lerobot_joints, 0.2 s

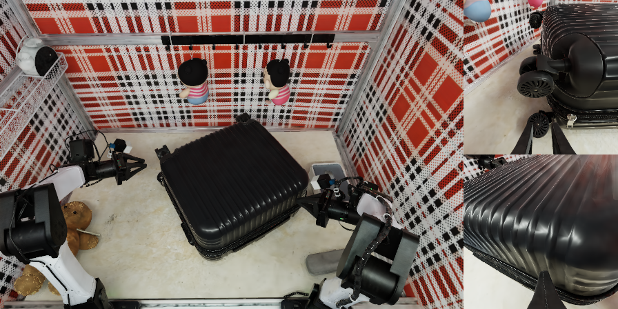R joints -30 87 49 -57 -71 -84, 280 -279 166, 45 83 -33, 83 -53 -18, 0. L joints 13 104 66 -15 65 51, 430 244 170, 45 -83 -34, -88 -47 -1, 19. Camera -122 -67 885, 64 0 -77, -1 -100 -1
{"right_j1.pos": -29.7, "right_j2.pos": 86.6, "right_j3.pos": 49.2, "right_j4.pos": -57.4, "right_j5.pos": -71.0, "right_j6.pos": -84.0, "right_grip.pos": 0, "left_j1.pos": 12.7, "left_j2.pos": 104.4, "left_j3.pos": 66.4, "left_j4.pos": -14.9, "left_j5.pos": 65.2, "left_j6.pos": 51.2, "left_grip.pos": 21}

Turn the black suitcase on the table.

{"right_j1.pos": -29.7, "right_j2.pos": 86.6, "right_j3.pos": 49.2, "right_j4.pos": -57.4, "right_j5.pos": -71.0, "right_j6.pos": -84.0, "right_grip.pos": 0, "left_j1.pos": 10.8, "left_j2.pos": 105.0, "left_j3.pos": 79.9, "left_j4.pos": -31.0, "left_j5.pos": 61.5, "left_j6.pos": 44.7, "left_grip.pos": 20}
